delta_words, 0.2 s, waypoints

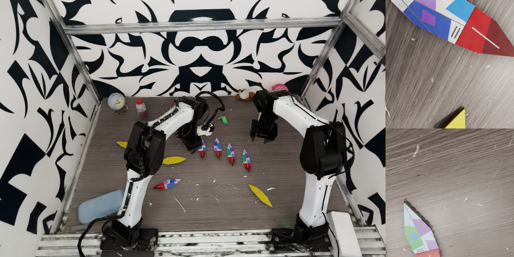R 280 784 524, 0 100 -2, 97 0 -23, 48. L -24 806 505, -3 100 -5, 49 -3 -87, 57. Camera 882, -1 80 60, 100 1 0

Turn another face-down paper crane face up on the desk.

R tipaway 0 L left 28 up 17 near 12 tipaway 2 cw 12 tipright 1 open 1
